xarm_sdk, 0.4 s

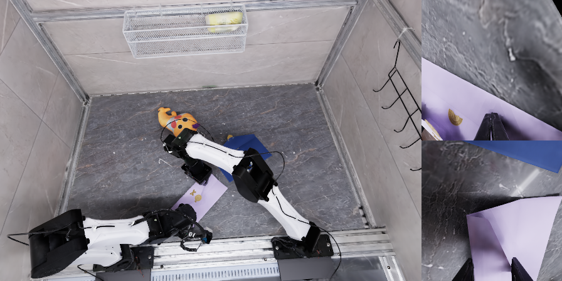R 257 29 41, -15 -17 -97, -69 -69 23, 38. L 129 67 15, 39 -40 -83, -69 46 -55, 0. Camera -116 1 958, 51 -2 -86, -6 -100 -2
right.set_servo_cartesian([257.3, 29.0, 41.3, 166.9, -0.7, -44.6])
right.set_gripper_position(354)
left.set_servo_cartesian([128.8, 67.4, 15.2, -146.3, -5.6, -127.5])
left.set_gripper_position(0)

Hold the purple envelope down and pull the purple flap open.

right.set_servo_cartesian([258.0, 32.1, 40.8, 167.3, -0.2, -44.8])
right.set_gripper_position(583)
left.set_servo_cartesian([123.8, 76.3, 7.2, -149.0, -4.5, -127.7])
